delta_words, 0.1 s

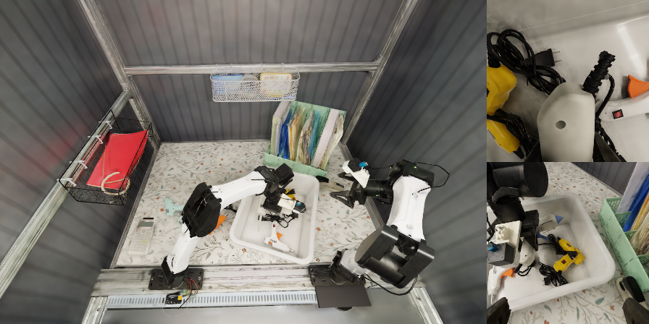R 329 608 396, -70 53 47, 56 0 83, 93. L 136 783 395, 32 95 -4, -45 12 -89, 39. Camera 875, -2 77 64, 100 2 0

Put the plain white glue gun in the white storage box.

R right 0 tipaway 0 L left 12 down 38 near 8 tipnear 3 cw 1 tipleft 4 close 39
